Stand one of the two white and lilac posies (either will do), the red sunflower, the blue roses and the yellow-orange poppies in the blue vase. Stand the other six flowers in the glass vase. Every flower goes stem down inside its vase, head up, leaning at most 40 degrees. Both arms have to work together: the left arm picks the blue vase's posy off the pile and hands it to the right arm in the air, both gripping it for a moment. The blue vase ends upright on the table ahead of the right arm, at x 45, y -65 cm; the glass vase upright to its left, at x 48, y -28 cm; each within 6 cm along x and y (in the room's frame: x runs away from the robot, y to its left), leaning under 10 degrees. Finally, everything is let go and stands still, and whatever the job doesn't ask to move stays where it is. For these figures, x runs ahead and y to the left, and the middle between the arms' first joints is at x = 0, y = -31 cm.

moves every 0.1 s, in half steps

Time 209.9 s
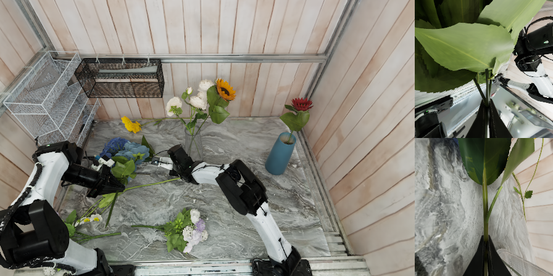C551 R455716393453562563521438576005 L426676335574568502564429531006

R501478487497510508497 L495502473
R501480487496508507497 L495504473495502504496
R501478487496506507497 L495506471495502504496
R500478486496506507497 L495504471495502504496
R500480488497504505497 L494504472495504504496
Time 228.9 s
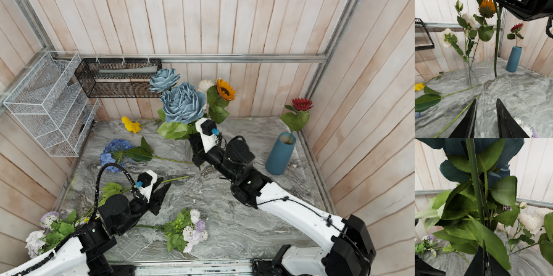C551 R484625360428491569569500572003 L464665339557516581582501442030

R635406511508544505498
R631418516505544503498
R617442517503542499498
R605458514501536498498
R595466510501532498498
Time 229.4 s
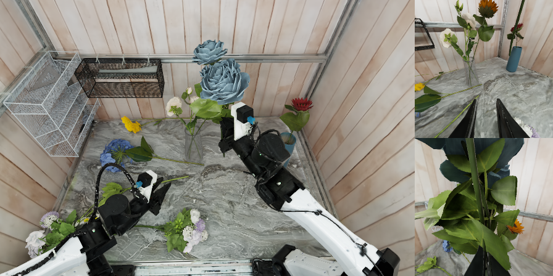C551 R508610363448484584585499552003 L464665339557516581582501442030

R567478506500522500498
R568474505502522501498
R574472502503524502498
R591466502503528502498
R570466497505522503498
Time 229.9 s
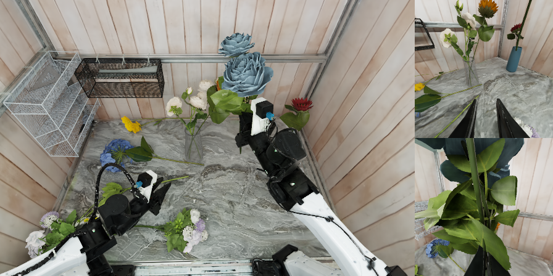C551 R522608366462484591592499538003 L464665339557516581582501442030

R570466497505520503498
R575474500505522503498
R591478502503526502498
R566480496503516502498
R563480494505514503498
